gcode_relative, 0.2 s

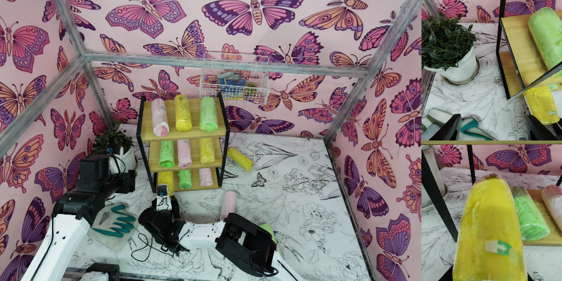R 310 184 78, 93 19 -31, 20 -98 0, 43. L 299 307 234, 78 1 -63, 1 -100 0, 67. Camera -102 2 882, 67 3 -75, 7 -100 3

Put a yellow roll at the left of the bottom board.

T1 G91 G1 X0.3 Y-0.2 Z0.2 A-0.2 B0.1 C0.0 S23.7
T2 G91 G1 X0.0 Y0.0 Z0.0 A0.0 B0.0 C0.0 S68.1
